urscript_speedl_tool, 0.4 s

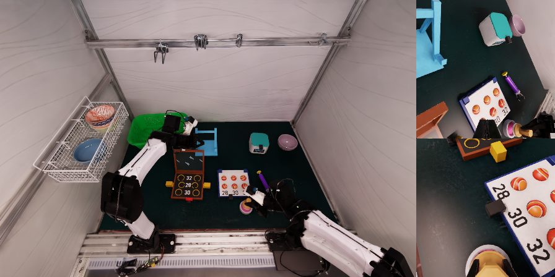R 182 795 284, -69 66 30, 42 2 91, 22. L -36 632 510, 75 57 33, 66 -62 -42, 0. Camera 874, -1 76 65, 100 1 0

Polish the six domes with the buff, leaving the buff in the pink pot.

speedl(in_tool([-0.002, -0.001, 0.002, 0.00, 0.00, 0.00]), a=5) # right
rq_move(255) # right
speedl(in_tool([0.000, 0.000, 0.000, 0.00, 0.00, 0.00]), a=5) # left
rq_move(255) # left
